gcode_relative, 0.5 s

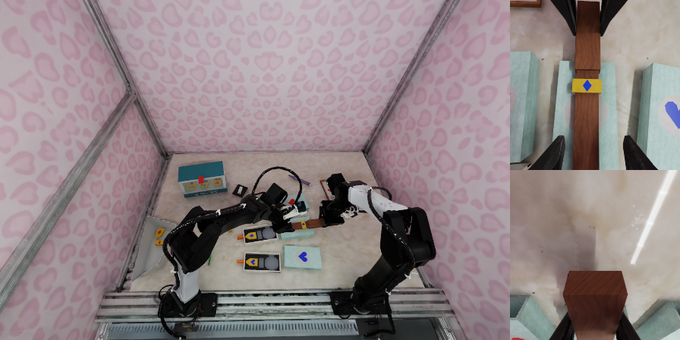R 292 -227 50, -2 21 -98, -99 -12 0, 34. L 268 -79 85, 3 -64 -77, -99 -12 6, 52. Camera -112 66 893, 64 0 -77, -1 -100 0

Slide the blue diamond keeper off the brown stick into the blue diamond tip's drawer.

T1 G91 G1 X0.0 Y0.0 Z0.0 A0.0 B0.0 C0.0 S0.0
T2 G91 G1 X-0.5 Y-19.4 Z-5.4 A-0.1 B0.3 C-0.5 S53.5
